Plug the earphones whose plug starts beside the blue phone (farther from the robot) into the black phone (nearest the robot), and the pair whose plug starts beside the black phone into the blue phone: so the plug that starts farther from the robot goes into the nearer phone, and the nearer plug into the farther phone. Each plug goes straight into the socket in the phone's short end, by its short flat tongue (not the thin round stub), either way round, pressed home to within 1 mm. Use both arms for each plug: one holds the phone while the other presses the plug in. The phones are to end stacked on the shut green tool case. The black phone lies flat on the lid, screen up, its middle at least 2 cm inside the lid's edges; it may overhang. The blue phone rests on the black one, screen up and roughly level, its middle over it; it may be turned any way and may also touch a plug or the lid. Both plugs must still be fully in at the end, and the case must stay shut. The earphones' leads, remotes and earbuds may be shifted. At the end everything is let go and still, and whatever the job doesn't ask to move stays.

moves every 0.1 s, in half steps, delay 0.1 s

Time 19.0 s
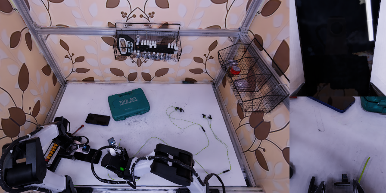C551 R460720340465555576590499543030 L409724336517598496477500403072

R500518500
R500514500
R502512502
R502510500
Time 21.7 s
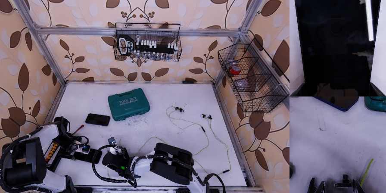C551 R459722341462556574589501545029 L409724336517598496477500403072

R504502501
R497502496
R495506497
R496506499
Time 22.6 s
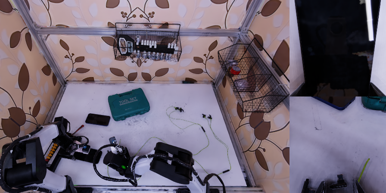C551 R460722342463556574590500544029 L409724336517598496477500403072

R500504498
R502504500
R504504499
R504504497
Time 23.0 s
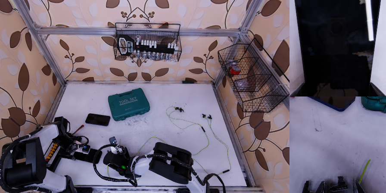C551 R460722343463555575590501544029 L409724336517598496477500403072

R502504498
R504504499
R502504498
R502504498
R502504500
R502504500
R502504498
R502504500
R502504500
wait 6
R502502500500500498488
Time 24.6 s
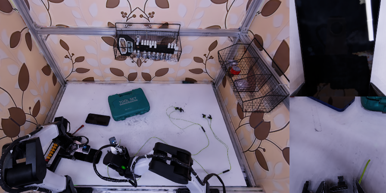C551 R460722343463555575590500544029 L409724336517598496477500403072

R500502500500500500488
R498502498498500500493
R497502496
R497502496
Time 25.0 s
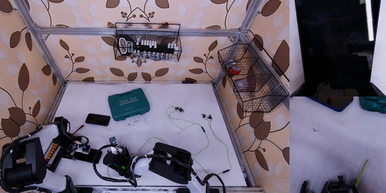C551 R461722343465555576590499543019 L409724336517598496477500403072

hold
R498498498500498502482
R497496496500498502482
R497466496498498500483
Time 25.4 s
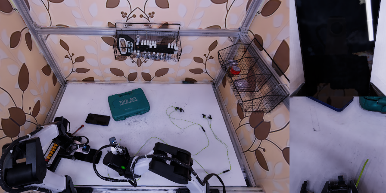C551 R461722343465555576590499543018 L409724336517598496477500403072

R499434496498498500483
R497434496498498502483
R494438499501498506490
R482440503505500515490
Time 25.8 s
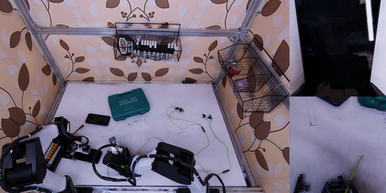C551 R463722342469560574590494543018 L409724336517598496477500403072

R477438506506500519490
R475438507506500519490
R475438507506500519490
R472438503508494521490
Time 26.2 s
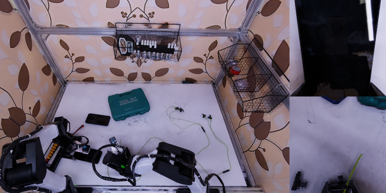C551 R464722341470561573590492543018 L409724336517598496477500403072

R470444501508490521490
R470458493508480519490
R473474487504472513490
R476480480504462511490
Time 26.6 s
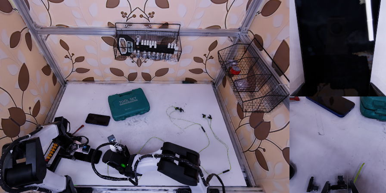C551 R461716341462557573588497548018 L409724336517598496477500403072

R471474477506456513490
R467468474507450515490
R462466472509446517490
R460470471509442519490
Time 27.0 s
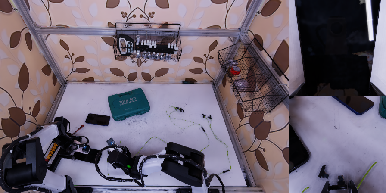C551 R459716336446558561574498567018 L409724336517598496477500403072

R460476469509440519490
R461482466509440519490
R461484464509440519490
R461486464509440519490
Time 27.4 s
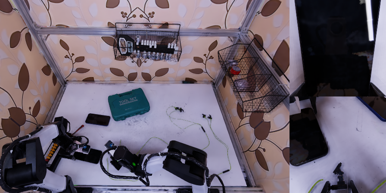C551 R457716332431556547557500583018 L409724336517598496477500403072

R465492466509442517490
R470502467507448515490
R476514468506452511490
R479524473506464509490
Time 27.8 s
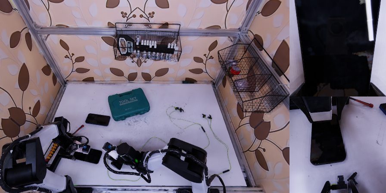C551 R453715329419551530535501594018 L409724336517598496477500403072

R478522482506476509490
R480518489504484509490
R481512495504488509490
R478506500504492511490
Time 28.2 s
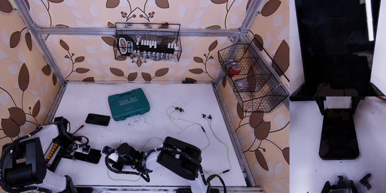C551 R451719326417551520524501597018 L409724336517598496477500403072

R476504504506494511490
R475504507506496511490
R479500506506496509490
R484498503504496509490
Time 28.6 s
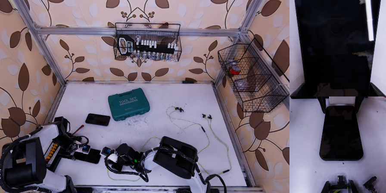C551 R450721326416551519523501597018 L409724336517598496477500403072

R488498502503498508490
R488498502503498508490
R488498502503498508490
R491498504503498508490
R490498502503498508490
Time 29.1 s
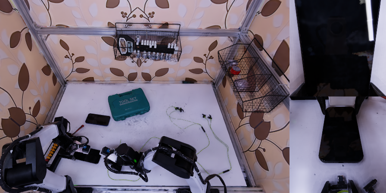C551 R449721326415550519523501597018 L409724336517598496477500403072

R494496501503498506490
R496498501
hold
hold
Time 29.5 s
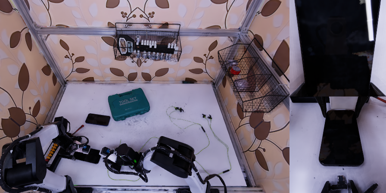C551 R448721326414547519522500598018 L409724336517598496477500403072

hold
hold
R496500501
R492500501
R488502502
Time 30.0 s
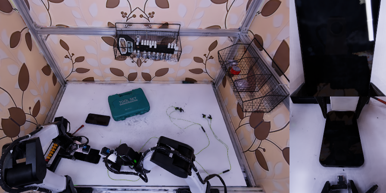C551 R448721326414547519521500598018 L409724336517598496477500403072

R488504502
R492506501
R494508501
R496508501
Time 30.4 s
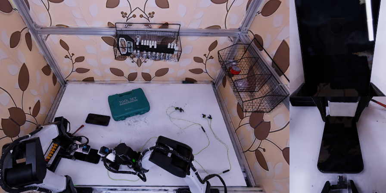C551 R446721327413545519521500598018 L409724336517598496477500403072

R496508501
R498508498
R500508498
R502510498
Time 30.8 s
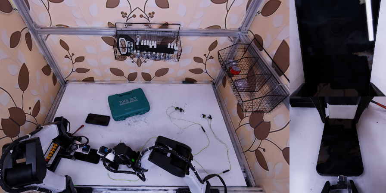C551 R445721328413545519521499598018 L409724336517598496477500403072

R502510498
R502510498
R502508498
R502506498
R502506500
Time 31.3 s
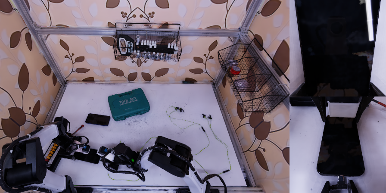C551 R445721327413546519521500598018 L409724336517598496477500403072

hold
hold
hold
hold
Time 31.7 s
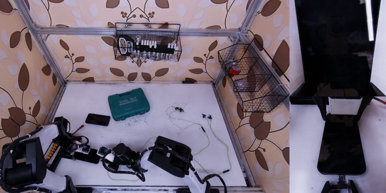C551 R445722327414547519521500598018 L409724336517598496477500403072

R500502502
R502506502
R502506502
R500506502
R500508502
R498508502
R496506501
R494506503
R494506501
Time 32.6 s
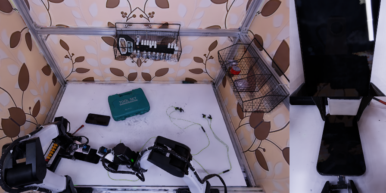C551 R444722327414546519521500598018 L409724336517599496477500403072

R492506501
R488500502500500502490 L507500495497500496490
R484494503 L513500492497500492490
R480484502503500508490 L522502486494500487490
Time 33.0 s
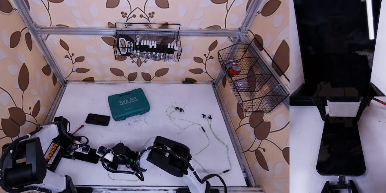C551 R443722328413546519522500598018 L408724337515599496477500403072

R476474502504498511490 L529502481491500483490
R474466503506498511490 L532502476491500481490
R470458503506498513490 L538502473490500479490
R466446502509496515490 L543502470487500476490
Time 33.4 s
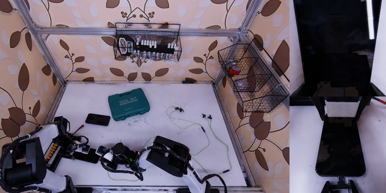C551 R443722328414547519522501598018 L408724337515599496477500403072

R460436503509496517490 L550502464485502472490
R458428504512496520490 L556504459484502470490
R456420506513496526490 L559502457482502469490
R458420504513496526490 L561504454482502469490
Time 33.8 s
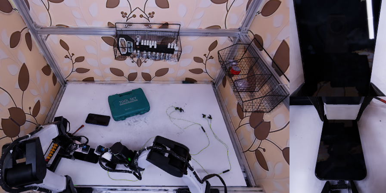C551 R442722328415549519522501597018 L408724337515599496477500403072

R458420504513496528490 L561504454482502469490
R466434502510496523490 L552502460485500472490
R474446503509496517490 L543502468486500478490
R474446501509496517490 L543502468486500478490
R480456500506496513490 L536502473489500482490
R484464501506498509490 L529502479491500483490
R488470500505498507490 L525502481494500487490
R488470500505498507490 L525502481494500487490
R492476499503498506490 L521500484494500489490
R493480497503498504490 L518500487494500491490
R497486496502498502490 L514500489497500492490
R500492498502498498490 L511500492497500494490
R503496495 L507500495
R503496495 L507500495
R504496497 L507500495
R503494495 L509500494
R503494495 L509500494
R503496495 L509500494
R503494495 L509500494
R503494495 L509500494
R504496497 L509500494
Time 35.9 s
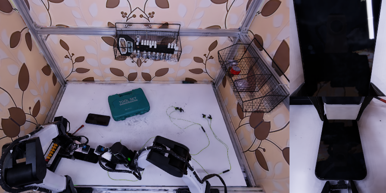C551 R442722328415549519522501597018 L408724337515599496477500403072

R504496497 L508500497
R502496498 L508500497
L506500497
L506500497
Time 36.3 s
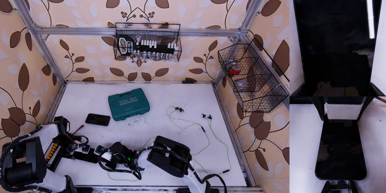C551 R442722328415550519522500598018 L408724337516599496477499403072

L506500497
L506500497
R500498500498500500521 L504500497
R500500500498500500521 L504500497
R500500500498500500517 L504500497
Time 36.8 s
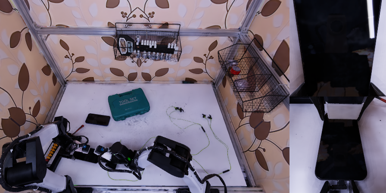C551 R442722328416551519522500598028 L409724337517598495477499403072

R498494500
R498494502
R498496502
R502490502
R508486499
R516478497 L500470498
R520472496 L496440501
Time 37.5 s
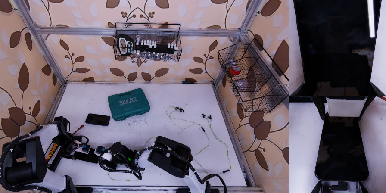C551 R443721328416551519522500598037 L410724336519598494477499403072

R516478499 L493434507505500505490
R520478498 L489446518512500508490
R528480497500502498500 L489468516512500508490
R531480494497508496500 L488482512508500509490
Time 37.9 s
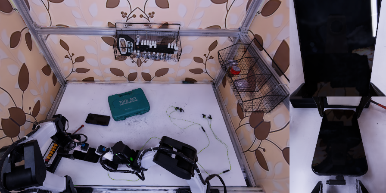C551 R446717326415550519522500598037 L410717334520598492477496403072

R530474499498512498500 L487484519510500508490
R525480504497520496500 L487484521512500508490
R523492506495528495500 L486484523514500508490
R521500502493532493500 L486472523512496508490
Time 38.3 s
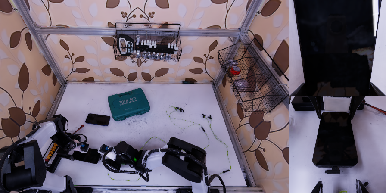C551 R450712326416550522526500597037 L411717334520597491477495403072

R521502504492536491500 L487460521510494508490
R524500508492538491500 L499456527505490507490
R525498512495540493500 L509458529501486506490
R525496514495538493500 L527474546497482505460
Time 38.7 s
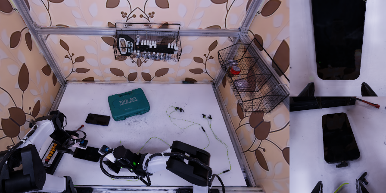C551 R452711324422554532539502592037 L410710338519598497479501402044

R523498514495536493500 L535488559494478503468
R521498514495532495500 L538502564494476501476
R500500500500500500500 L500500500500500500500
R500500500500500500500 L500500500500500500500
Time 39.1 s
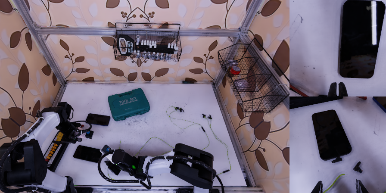C551 R455711324428557540550502587037 L416706346518598498483501401000

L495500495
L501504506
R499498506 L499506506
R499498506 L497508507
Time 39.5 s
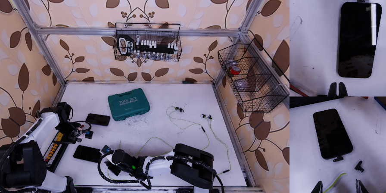C551 R454712323428558539549503587037 L416706345519598498483501401000

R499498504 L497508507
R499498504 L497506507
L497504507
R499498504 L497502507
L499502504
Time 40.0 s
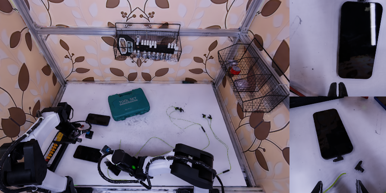C551 R454712323428558539549503587037 L416706345519598497483501401000

L498500502
hold
hold
hold
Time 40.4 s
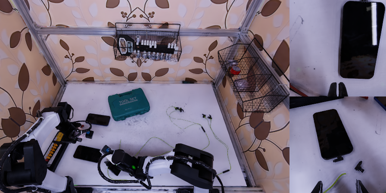C551 R454711324428557539549503587037 L416706346519598498483501401000

hold
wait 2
L495504493500500500540
L489506486500500500540
L486516476500500500540
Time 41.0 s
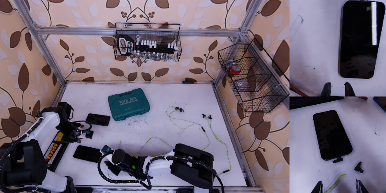C551 R454711324428557539549503587037 L416706346518598498483501401027

L479524465500500500540
L481526465500504498540
L483524475501506496527
L486532476501508492511
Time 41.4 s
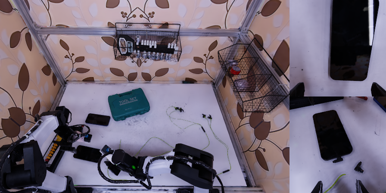C551 R454711324428557539549503587037 L414710342519598496484499401085

L487540472500510488500
L491544473497510486500
L498544480499510486500
L504532489500508488500
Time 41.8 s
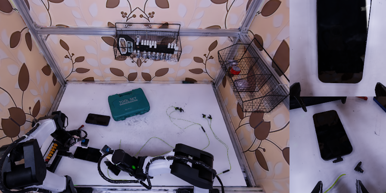C551 R454711324428557539549503587037 L410716338521598494482498402092

L507528493502506489500
L508524497503504491500
L509520492501502492500
L509514492499502492500
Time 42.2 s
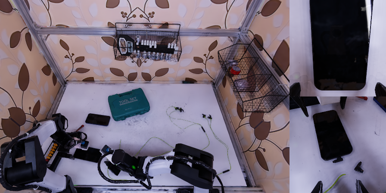C551 R454711324428557539549503587037 L410719338522597494480499402092

L509514492499502492500
L508518490499502492500
L508522488499502492500
L510524488499500492500
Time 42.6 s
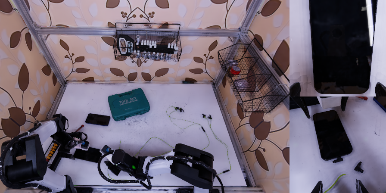C551 R454711324428557539549502587037 L410721338523597494479499402092

L508524490499500492500
L508522490499500492500
L508516490499500492500
L508510488499500492500
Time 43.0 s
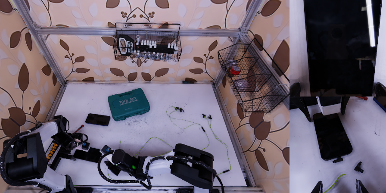C551 R454711324428557539549502587037 L410724338523597495479500402092

L508510488497500494500
L508510486497500494500
L508510486497500494500
L508510486497502494500
L508510486497502494500
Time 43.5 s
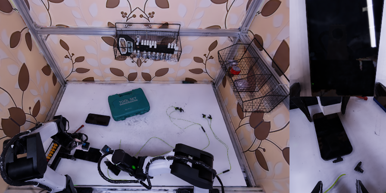C551 R454711324428557539549502587037 L410724339523597495480500402092

L508510486497502494500
L514504485497500494500
L521498484497500494500
L521498484497500494492
L521498484497500494492
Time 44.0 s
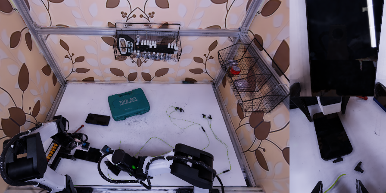C551 R454711324428557539549502587037 L410724339524597495479500402091

L518502485497500494491
L514504485497500494495
L514504485497500496486
L512504486497500496488
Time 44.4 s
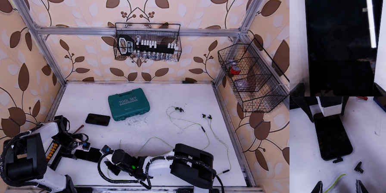C551 R454711324428557539549502587037 L411724338524597495479500402075

L512504486497500496494
L512504486
L512504486
L512504486
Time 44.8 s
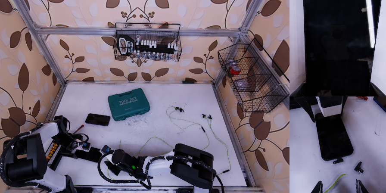C551 R454711324428557539549502587037 L411724338524597495479501402072

L510504486495500497460
L510504486495500497460
L510504486495500497460
L510504486
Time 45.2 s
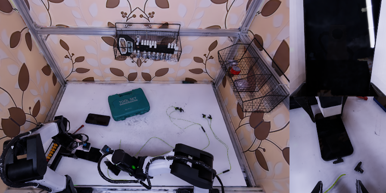C551 R454711324428557539549502587037 L411724338524597495479500402072

L510504486
L510504486
L510504486
L510504486
L510504486
L510504486
L510504488
L510504486
L510504486
L510474488
R500500500500502500500 L510444488
L508438488
R500500502500506498500 L505444495
R501502504498508498500 L506466491
R503504506498512498500 L508480486
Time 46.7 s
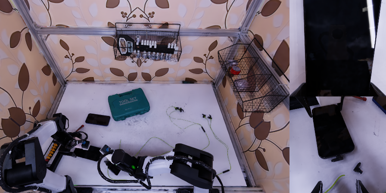C551 R454711324428556541550502586037 L412718338524597495479500402072

R505508503495514497500 L507482493
R506512501495516495500 L505482495
R504510501495516495500 L506482497
R507510503495518495500 L504470501502498498490
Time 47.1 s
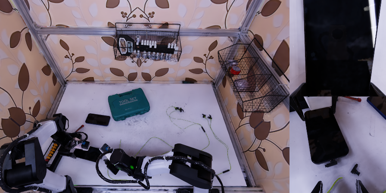C551 R453710326431557544555502583037 L412718336524597493479498402072

R507512505495520493500 L505460505504494497490
R509514504493524493500 L519462525502490498490
R509514504493526493500 L532470543499486496490
R511514504493524493500 L546480561499482496490
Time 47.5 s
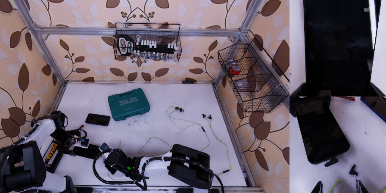C551 R453710327435558549562502578037 L413712339524597496481500402072

R513516506495524493500 L551490570497478494490
R515516505495522493500 L549496568495476495490
R513514504495522493500 L548496577497476496490
R513514504495520493500 L549494580499474496490
